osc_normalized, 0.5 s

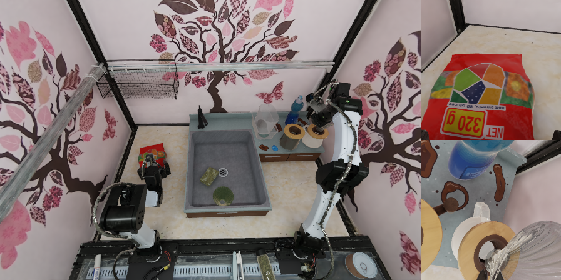R 487 -454 291, 56 -20 -80, 30 -85 43, 7. L 384 354 86, 90 29 -32, 29 -96 -4, 95. Camera -126 62 885, 64 -1 -77, -2 -100 -1

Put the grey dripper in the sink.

[0.001, 0.003, -0.001, 0.000, 0.000, 0.000, 1.00, 0.000, 0.000, 0.000, 0.000, 0.000, 0.000, -0.99]
